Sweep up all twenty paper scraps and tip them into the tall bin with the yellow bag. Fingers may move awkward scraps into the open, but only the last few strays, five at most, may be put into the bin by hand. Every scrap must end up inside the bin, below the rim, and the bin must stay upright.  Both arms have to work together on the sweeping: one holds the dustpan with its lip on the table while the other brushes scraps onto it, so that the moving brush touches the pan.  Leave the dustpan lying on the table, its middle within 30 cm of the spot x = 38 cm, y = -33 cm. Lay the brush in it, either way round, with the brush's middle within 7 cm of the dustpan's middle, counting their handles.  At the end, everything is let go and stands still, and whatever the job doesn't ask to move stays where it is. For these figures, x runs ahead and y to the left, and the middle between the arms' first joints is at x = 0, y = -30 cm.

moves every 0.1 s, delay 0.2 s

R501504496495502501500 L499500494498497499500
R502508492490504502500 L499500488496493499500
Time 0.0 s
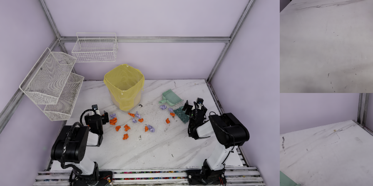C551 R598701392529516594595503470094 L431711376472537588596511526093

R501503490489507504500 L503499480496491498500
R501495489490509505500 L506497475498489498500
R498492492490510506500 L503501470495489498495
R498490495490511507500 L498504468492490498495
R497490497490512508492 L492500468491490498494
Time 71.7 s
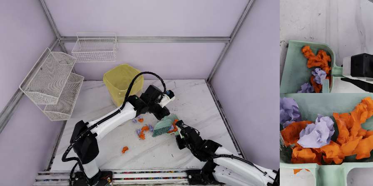C551 R563712337481576562593494537024 L543671352572567516542475413007

R477488510502484509490 L488444545528479492494
R477487509502486510490 L490443544528481491494
R471484503503486510490 L496442547529484490494
R471479513504481511490 L487442545528478492494
R473479514505483511490 L488443544528479492494
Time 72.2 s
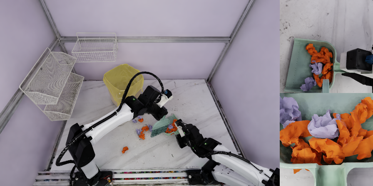C551 R563714339477579558590493544024 L539669352569569523550478416008

R474478514505486511490 L489442543528481491494
R471480507506486511490 L494441546528484490494
R473478514505482510490 L486443543528478492494
R476476525504477510490 L477443539527471494494
R477473535505473510490 L469443535527465494494
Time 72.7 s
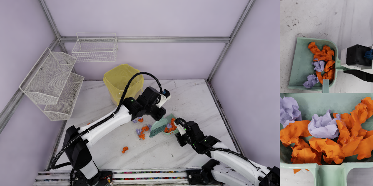C551 R563714341473579555586495551024 L536668351565570529557480420008

R473474526506475511490 L475440539527470493494
R469477512507478511490 L483442545527475491494
R469477504508482511490 L490446548527480491494
R473476514507480510490 L484448543526476492494
R475475524506475510490 L477449537526470493494
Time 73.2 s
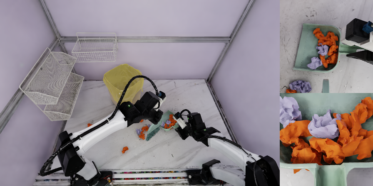C551 R564713349467581549580496560024 L530667348556572540570485430008

R477475531504471510490 L471449533526465494494
R477477529504467510490 L467449533526461494494
R476479524503465510490 L464452535526459494494
R475480521502464510490 L463457536525458494494
R475480519502464510490 L462460535525458494494
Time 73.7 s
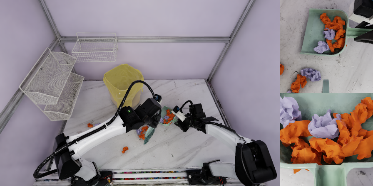C551 R563710360458581541566497575024 L523668345541575552584491446008

R476481517501464510490 L462462535526459494494
R477482515500464511490 L463463535526460494494
R478483514499466511490 L463464536526461494494
R479484513498467511490 L465465536527462494494
R479485510498470511490 L468468537527465495494
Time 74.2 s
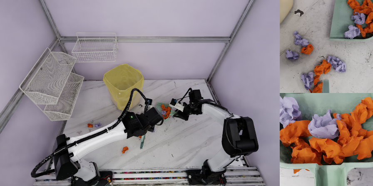C551 R562708372449582525541497591024 L513673344518576562596499473008

R480486508497472512490 L471472538527467497494
R481488505497475512490 L474474540527470498494
R481488504496477512490 L475475541527472499494
R481489502496479512490 L475474543527474499494
R481490501496480512490 L475472545528475499494
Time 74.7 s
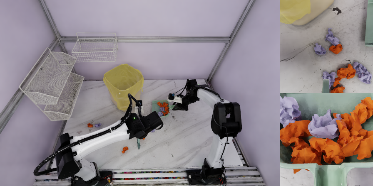C551 R562707385446584507508498600024 L501677344494574567600502507008

R482491500495482512490 L474473547528476500494
R482493499495483512490 L475473547528477501494
R482494498495485511490 L476473547528479503494
R482496496494485511490 L477473547528480503494
R483497495494486510490 L477474546528480504494
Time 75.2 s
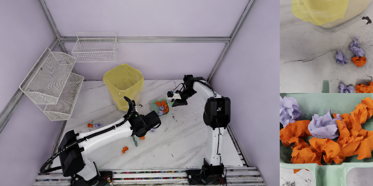C551 R561709392447585495487498599024 L492681348477572566596504529008

R483500494495486509490 L478475546527481505494
R483501492495488509490 L484475543526483506494
R482501493495490509490 L490474541525486506494
R481503493496493509490 L497477540526490504493
R481505492496496509490 L500482538525493502493
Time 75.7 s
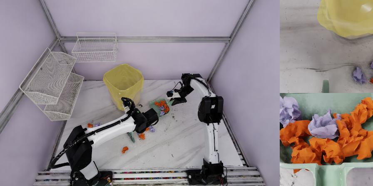C551 R561712397448585488473497596024 L485686353462568562588507547008

R482506490496497509490 L502487537524495501493
R482507491496498510490 L503491537523496501493
R482508490496498509490 L503493534521496501493
R483508491496498509490 L502496531518496502493
R484507491496498508490 L501499529515497502493
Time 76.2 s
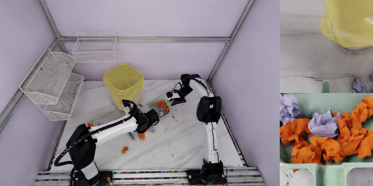C551 R561714397448584486470497595024 L484686355458562566586504551008

R485507491496498507490 L501501527514497502494
R485508491496498507490 L502504526513497502494
R486508491496498507490 L502504525511497502494
R486507491496498506490 L502503524510497502494
R487507491496498506490 L503504524509498501494
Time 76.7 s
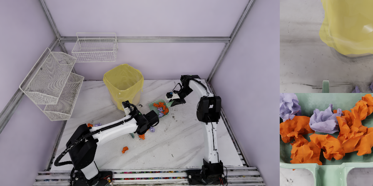C551 R560715397446583485470498596024 L483686357456558569585503552008

R487507491496498506490 L502504524509498501494
R487507492496498506490 L503503523509498501494
R487506491496498506490 L503503523508498501494
R488505493497498505490 L503503523508498501494
R489504494497498504490 L503503523508498501494
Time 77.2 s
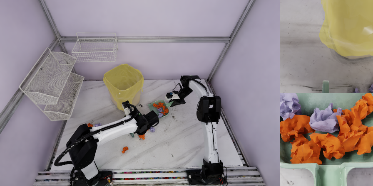C551 R560716396445582485470498596024 L483686357456557570585502552008

R491502496498498503490 L503503523508498501494
R494500497 L503503523508498501494
R498498499 L503503523508498501494
R500497500 L503503523508498501494
R501496500 L503503523508498501494
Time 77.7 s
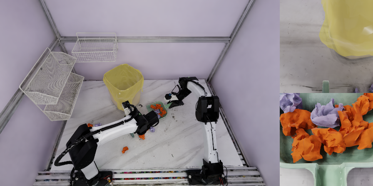C551 R557718394443580481468500595024 L483686357456557570585502552008

R501497500 L503503523508498501494
R501496500 L503503523508498501494
R501497500 L503503523508498501494
R501497500 L503503523508498501494
R501497500 L503503523508498501494
R501497501 L503503523508498501494
R500497501 L503503523508498501493
R500497501 L503503523508498501494
L503503523508498501494
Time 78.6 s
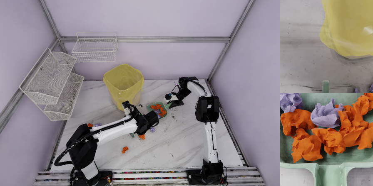C551 R557718394443580481468500595024 L483686357456557570585502552008

R500500500 L500500500500500500494
hold
hold
L501501505
L501500508
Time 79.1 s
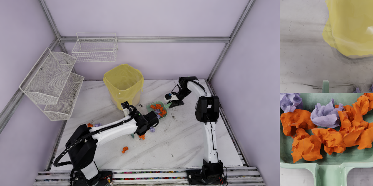C551 R557717394443580481468500595024 L482686356456557569584500554008

L502501509501502503493
L502501509501502503493
L502500508501502502493
L502500507
L502500506
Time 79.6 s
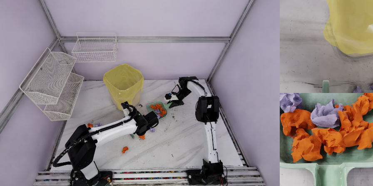C551 R557717394443580481468500595024 L483686355456558569585501553008

L501500505
L500500505
L500500505502498499493
L500500505503498499493
L500500505503498499494
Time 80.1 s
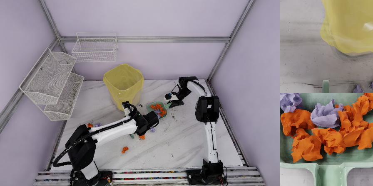C551 R557717394443580481468500595024 L483686356457558569586504551008

L500500505503498499494
L500500504503498499494
L500500504503498499494
L500494506503498499494
L499487507503497499494
L501484514507496499494
L502482519511495499493
L502483517512496498494
L502485521514495497494
L502486523515495497494
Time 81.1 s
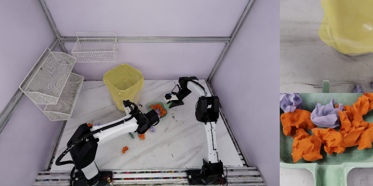C551 R557717394443580481468499595024 L484686357456559568586505551008

L502487524516494497493
L503488522515495497493
L502490518513495497494
L501492515512496497493
L500495513511496497493
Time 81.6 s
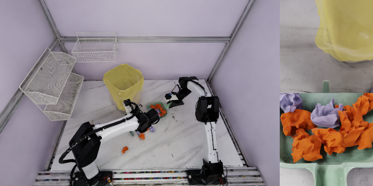C551 R557717395443580481468499595024 L484686360454555570585505552008

L500498511510496497494
L500497510509496497493
L500497510508496497494
L500496509508496497493
L500496509508496497494
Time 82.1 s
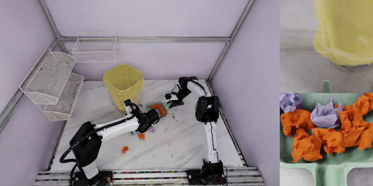C551 R557717395443580481468499595024 L484687361454553571585504553008

L500496509508496497494
L500496509508496497493
L500496509508496497494
L500496509507496496494
L500496509508496496494
L500496509508496496494
L500496509508496496494
L500496509507496497494
L500496508507496497494
R500502500501500501490 L507497514506490498494
R500504500502500502490 L514498519506484499494
R500503500 L524497528507483497494
R500499503504500500490 L527496530509485493494
R503496505505499498490 L529495530511487489494
R504495505505499497490 L534493535513495487494
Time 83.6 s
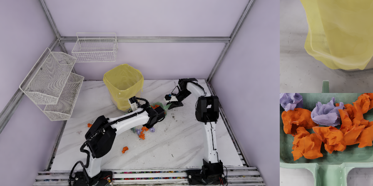C551 R556719393440577480469501595024 L489687366444551565580513559008

R504495505505499497490 L540492539514502486494
R504494505505499497490 L539492537515505485494
R504495505505499497490 L546490541516511483494
R504495505505499497490 L551488542516517482494
R504495505505499497490 L553486540515520482494
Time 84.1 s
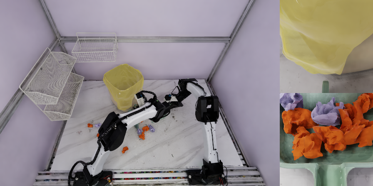C551 R556720393439577480469501595024 L495687373441550564579518559007

R503496504504499498490 L554484537514521480494
R502498502 L552484533513517479494
L549484528511512478494
L546485524510506479494
L544486521509502481494
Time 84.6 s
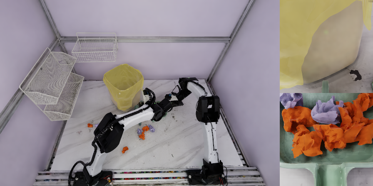C551 R556718394441579483468497595024 L506687381459550577591519536007

L544486520509500482494
L539486518509498483494
L533487513509498485494
L526487509509497486494
L523488507509497487494
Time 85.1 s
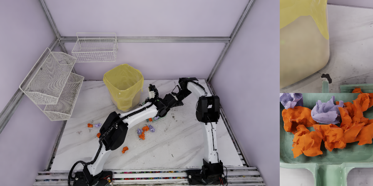C551 R556718394441579483468497595024 L516687387467552579594511532007

L523489508509497486494
L524489508509497486494
L524490508509497486494
L523490508509497487494
L522490507509498487494
